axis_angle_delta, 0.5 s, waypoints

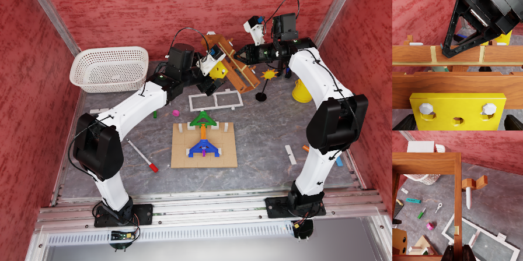R 489 -133 261, 50 68 -54, 54 -73 -42, 7. L 422 -46 256, 54 -73 -43, -84 -49 -22, 88. Camera -133 34 831, 49 0 -87, -5 -100 -2

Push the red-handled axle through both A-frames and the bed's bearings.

right position: -0.1 0.2 0.0; rotation: -0.97 -0.23 0.12 0.3; gripper: 0.0
left position: -0.1 0.0 0.5; rotation: -0.49 -0.85 0.17 0.8; gripper: 8.8
